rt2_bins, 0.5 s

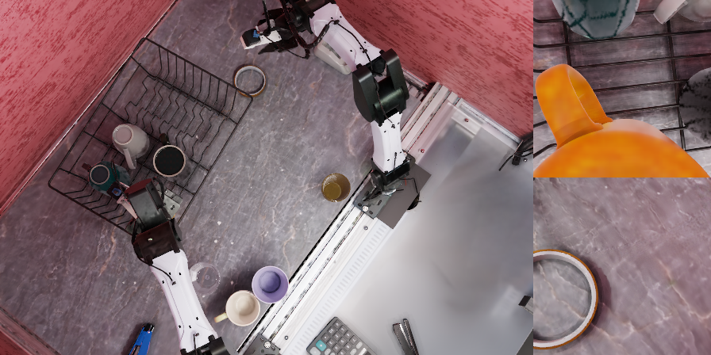R 467 -379 120, 45 46 -77, 85 -48 21, 37. L 419 108 158, 45 -8 -89, 1 -100 10, 82. Camera 138 38 1352, 9 -12 -99, -80 -60 0

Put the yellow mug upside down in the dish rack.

0 133 121 111 125 141 124 152 128 126 102 133 128 126 145
